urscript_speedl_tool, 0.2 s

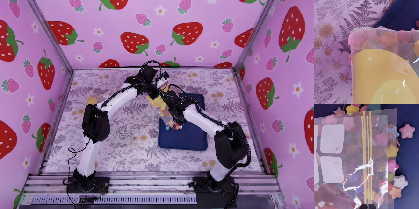R 103 873 495, 8 91 41, 57 30 -77, 2. L -5 835 634, 43 79 43, 58 12 -80, 3. Camera 979, -1 84 55, 100 1 0

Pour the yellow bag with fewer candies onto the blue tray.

speedl(in_tool([0.009, 0.001, 0.001, -0.05, 0.01, -0.02]), a=5) # right
rq_move(255) # right
speedl(in_tool([0.025, 0.006, -0.013, 0.21, 0.01, 0.18]), a=5) # left
rq_move(255) # left
